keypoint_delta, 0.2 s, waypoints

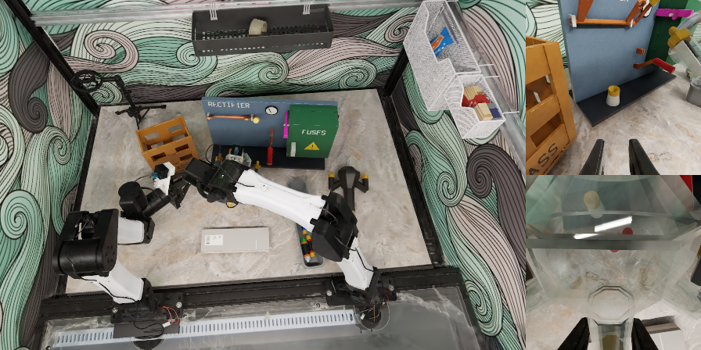R -95 834 389, 1 89 46, 98 9 -19, 34. L -238 876 443, 68 15 71, 73 -8 -68, 23. Camera 992, -1 89 46, 100 1 0

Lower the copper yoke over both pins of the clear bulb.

R496533496538449565518439571 L500500500497500505503499498
